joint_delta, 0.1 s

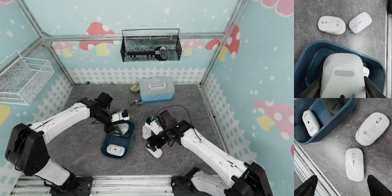R joints 34 69 48 -48 -21 -1, 184 -112 128, 8 48 -88, 63 -70 -33, 83. L joints -26 97 72 -56 34 51, 258 74 134, -12 -56 -82, -97 -11 22, 62. Camera -53 -78 797, 63 0 -78, 0 -100 0

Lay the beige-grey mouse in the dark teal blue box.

R557495442513613506501 L455450442515398566460
